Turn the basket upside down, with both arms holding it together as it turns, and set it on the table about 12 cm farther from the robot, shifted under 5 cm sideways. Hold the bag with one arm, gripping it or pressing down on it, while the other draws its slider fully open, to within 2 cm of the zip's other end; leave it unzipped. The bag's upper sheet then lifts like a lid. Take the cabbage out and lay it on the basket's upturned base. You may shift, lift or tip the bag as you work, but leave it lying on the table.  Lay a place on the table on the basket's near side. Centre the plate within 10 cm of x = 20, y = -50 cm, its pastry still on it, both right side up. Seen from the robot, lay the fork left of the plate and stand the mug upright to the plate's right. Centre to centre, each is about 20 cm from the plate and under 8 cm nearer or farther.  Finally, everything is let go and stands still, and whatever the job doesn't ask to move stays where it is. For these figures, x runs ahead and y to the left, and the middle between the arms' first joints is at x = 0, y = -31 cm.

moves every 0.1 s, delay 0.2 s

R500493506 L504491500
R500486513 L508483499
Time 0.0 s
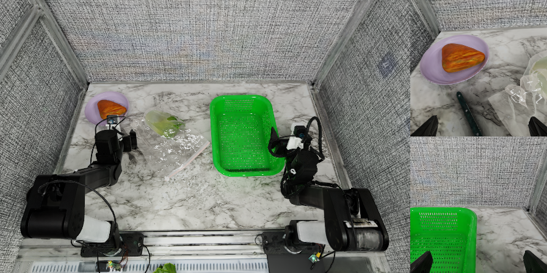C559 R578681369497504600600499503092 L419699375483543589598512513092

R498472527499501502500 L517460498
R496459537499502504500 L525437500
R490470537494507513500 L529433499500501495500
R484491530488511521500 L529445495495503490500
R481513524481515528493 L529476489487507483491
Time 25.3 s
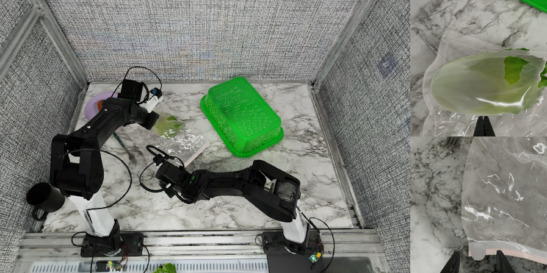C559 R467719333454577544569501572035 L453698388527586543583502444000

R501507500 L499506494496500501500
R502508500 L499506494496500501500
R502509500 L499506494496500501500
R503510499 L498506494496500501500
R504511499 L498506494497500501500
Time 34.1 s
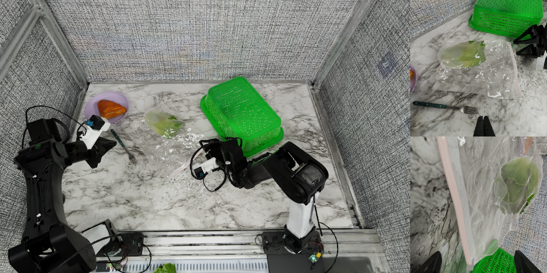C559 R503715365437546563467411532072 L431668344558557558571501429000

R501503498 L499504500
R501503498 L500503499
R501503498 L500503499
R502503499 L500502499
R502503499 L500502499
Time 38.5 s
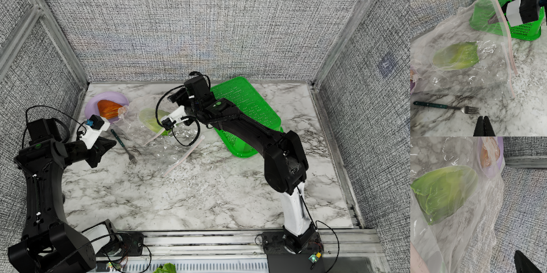C559 R475677389436559550456419539072 L430669345558557558571500429000

R497454516513504509500
R497459514511503508500
R499469510509502506500
R500477506506501505500
R501484503504500503500
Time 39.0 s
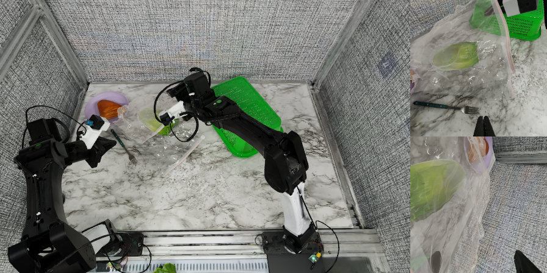C559 R474670392435552555461415535072 L430669345558557558571500429000

R501488500
R501491498
R500494498
R500498498
hold
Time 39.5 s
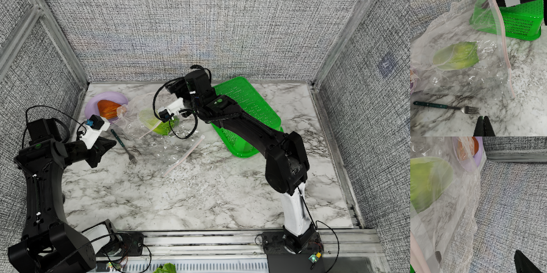C559 R473666393434548558464412531072 L430669345558557558571500429000

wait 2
R510501491
R519501483
R536501469
R547499462
R551504461498500502500
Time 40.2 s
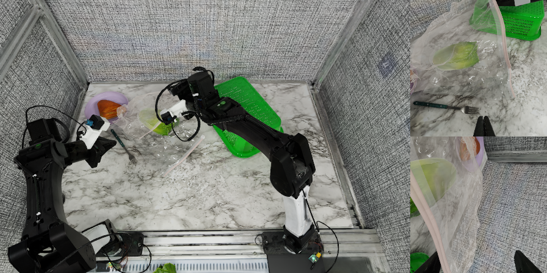C559 R477665389434548558464412532072 L430669345558557558571500429000

R548509465496501504500
R528527478485503512500
R512545489474506520500
R498560500463509528508
R492568503456510532508
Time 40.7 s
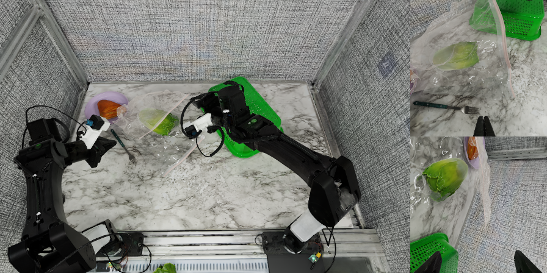C559 R496663375432545558471411536072 L430669345558557558571500429000

R488572506452511535508
R487572505451512537500
R488568504451512538506
R488564503451512539500
R489557504455511537505
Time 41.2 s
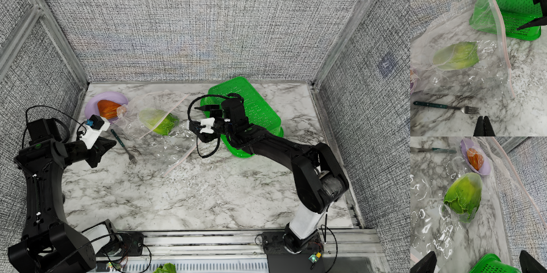C559 R494684376422543547510435576084 L430669345558557558571500429000

R491551503458511534500
R494539500468508527500
R496529499475506520500
R499520498484503512500
R501518498489502507500
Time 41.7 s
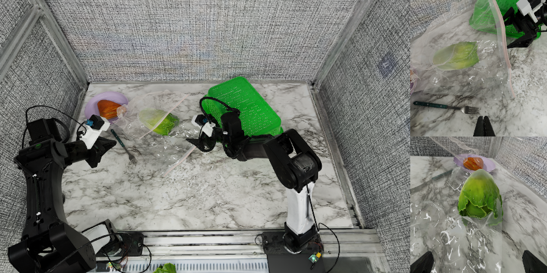C559 R490701378415532541537483591089 L430669345558557558571500429000

R502521497492501502500
R503526496493500500500
R504529496493500498500
R504530496493500498500
R505529496493500497500
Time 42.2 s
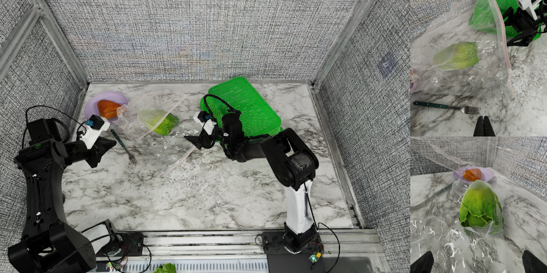C559 R489698379412524541541495591089 L430669345558557558571500429000

R504519497495500498500
R502506499
hold
hold
hold
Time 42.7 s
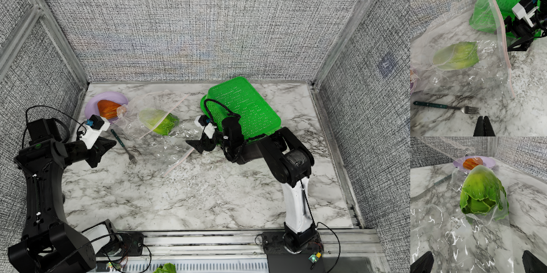C559 R490706378412528539541500591089 L430669345558557558571500429000

R497498504500498500500
R494498509500496500500
R486497520501493500500
R479496529501490499500
R469501527500492499500
R462507519499494498500
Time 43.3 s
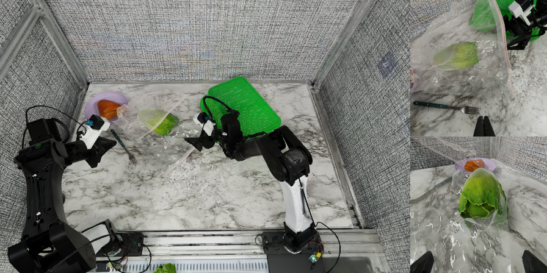C559 R488705381411527536538501593089 L430669345558557558571500429000

R457513512498496498500
R452516509498497497500
R454515507499498497500
R461514508
R472516509
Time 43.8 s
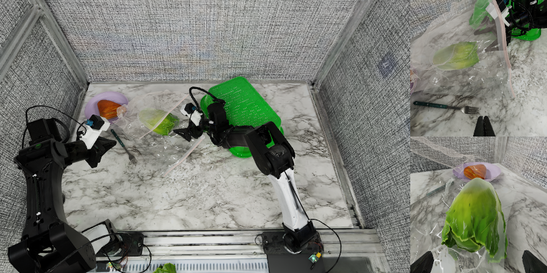C559 R474707390408526530531500595089 L430669345558557558571500429000

R478518510499503498500
R482519508499503499500
R482517506
R484511504
R486506503
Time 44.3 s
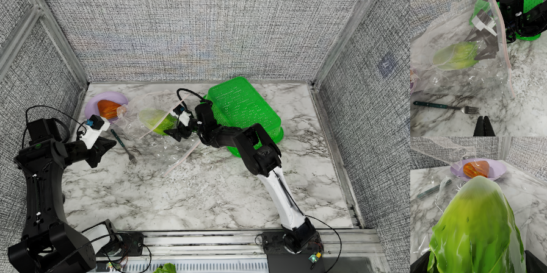C559 R464713393409528529531500595089 L430669345558557558571500429000

R490501502
R492499502
R493500501
R493500501
R493500501
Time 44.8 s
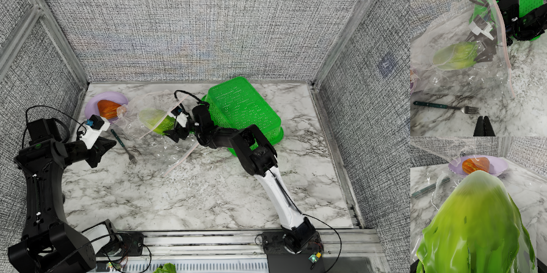C559 R462715394409528530531501595089 L430669345558557558571500429000

R493500501
R494500500
R497501500
R499502500
hold
hold
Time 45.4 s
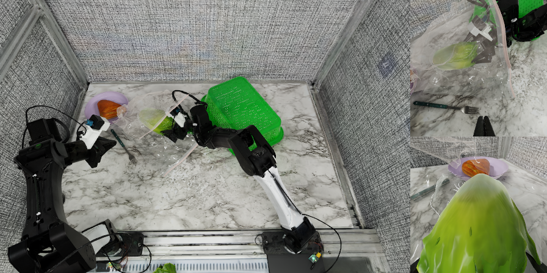C559 R460715394409528531532500595089 L430669345558557558571500429000

hold
hold
hold
R500499500500500500460
R500499500500500500460
R500499500500500500460
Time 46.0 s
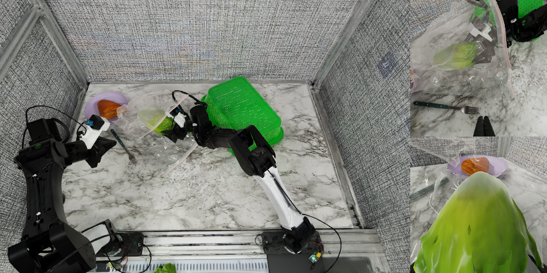C559 R460715394409528531532500595083 L430669345558557558571500429000

R500499500500500500460
R500499500500500500460
R500493500501500502490
R500486500502500505490
R500482499502500507490
R500478499503500509490
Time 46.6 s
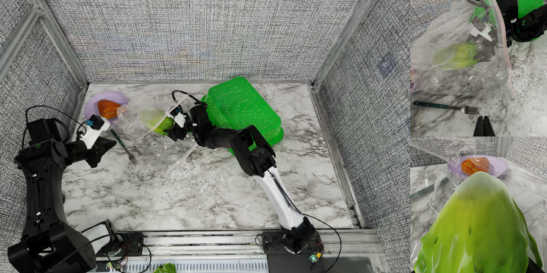C559 R460715394409528531532500595077 L430669345558557558571500429000

R500479499504500507490
R500481499505499506490
R500482499505499505490
R500483499505499504490
R500485498504499504490
